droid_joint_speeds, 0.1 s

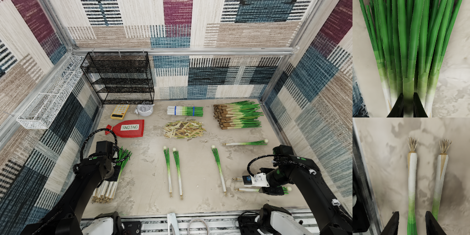R joints -15 60 38 -68 -8 -102, 136 -321 68, 1 13 -99, 100 -6 0, 36. L joints 6 68 39 -47 -13 15, 218 366 65, 19 25 -95, -11 -95 -28, 13. Camera -45 51 798, 63 -1 -78, -4 -100 -1

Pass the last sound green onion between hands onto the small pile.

[-0.04, 0.10, -0.17, 0.26, 0.00, -0.03, 0.61, -0.04, 0.01, 0.00, -0.03, -0.05, -0.01, 0.70]
